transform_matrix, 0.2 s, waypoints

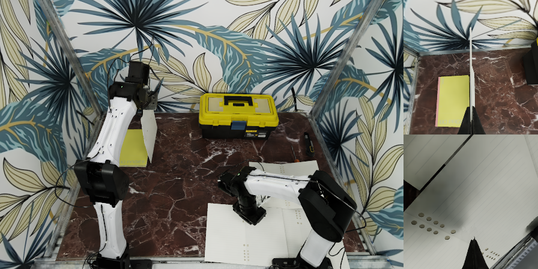R 152 -147 41, -22 -24 -95, -71 -63 32, 0. L 526 246 290, 66 5 -75, -2 -100 -9, 2. Camera -116 48 897, 62 -2 -78, -1 -100 1
right matrix: 0.668 -0.712 -0.216 0.152 -0.743 -0.626 -0.235 -0.147 0.032 0.318 -0.948 0.041; gripper: 0.000
left matrix: 0.754 -0.025 0.656 0.526 -0.079 -0.995 0.053 0.246 0.652 -0.092 -0.753 0.290; gripper: 0.002

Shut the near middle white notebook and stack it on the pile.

right matrix: 0.656 -0.713 -0.249 0.145 -0.755 -0.612 -0.236 -0.148 0.015 0.343 -0.939 0.014
left matrix: 0.760 -0.011 0.650 0.523 -0.121 -0.985 0.124 0.264 0.638 -0.173 -0.750 0.302; gripper: 0.000
